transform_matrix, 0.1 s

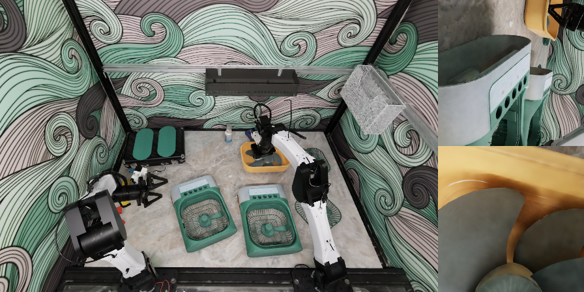R 523 -136 60, 27 7 -96, 31 -95 1, 42. L 290 283 138, 35 -85 -40, 16 -37 92, 93. Camera -120 62 884, 65 0 -76, 0 -100 1
right matrix: 0.911 0.311 0.272 0.523 0.303 -0.950 0.075 -0.136 0.282 0.014 -0.959 0.060; gripper: 0.042
left matrix: 0.923 0.156 0.353 0.290 0.386 -0.365 -0.847 0.283 -0.003 0.918 -0.397 0.138; gripper: 0.093

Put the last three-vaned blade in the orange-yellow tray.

right matrix: 0.911 0.319 0.259 0.523 0.308 -0.948 0.086 -0.132 0.273 0.002 -0.962 0.054; gripper: 0.031
